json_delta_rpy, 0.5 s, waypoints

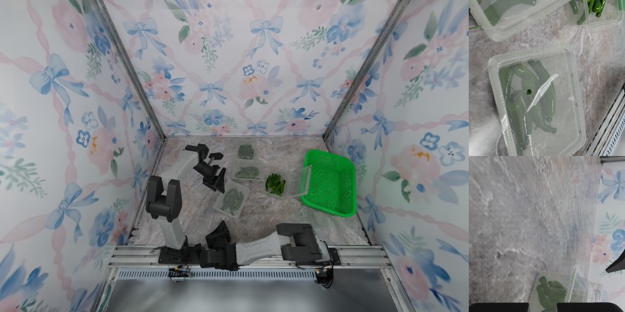R 129 118 54, 84 34 -42, 40 13 91, 0. L 261 146 123, -17 -65 -74, -46 -61 64, 73. Camera -126 59 886, 62 1 -78, 1 -100 -1

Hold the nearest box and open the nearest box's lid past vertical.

{"right": {"position": {"x": 5.4, "y": -5.9, "z": -14.6}, "rotation": {"roll": -2.1, "pitch": -1.2, "yaw": -0.4}}, "left": {"position": {"x": -5.1, "y": 0.4, "z": -5.1}, "rotation": {"roll": -0.1, "pitch": 1.1, "yaw": 0.0}}}
